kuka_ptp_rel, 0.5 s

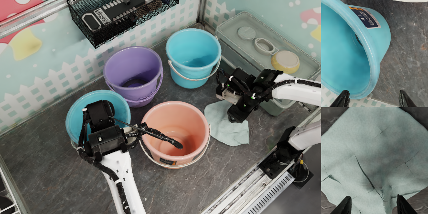R joints 13 73 48 -56 -1 2, 222 -254 74, 15 3 -99, 20 -98 0, 50. L joints -17 90 93 -68 -2 87, 352 210 224, 42 -8 -91, -88 19 -42, 52. Camera 7 286 962, 41 -32 -86, -62 -79 0

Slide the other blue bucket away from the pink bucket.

R: PTP_REL {A1 -0.27, A2 -7.07, A3 9.08, A4 -10.87, A5 0.39, A6 0.27}
L: PTP_REL {A1 0.18, A2 1.56, A3 -5.44, A4 7.09, A5 0.22, A6 -0.20}
L: GRIP(40.0)
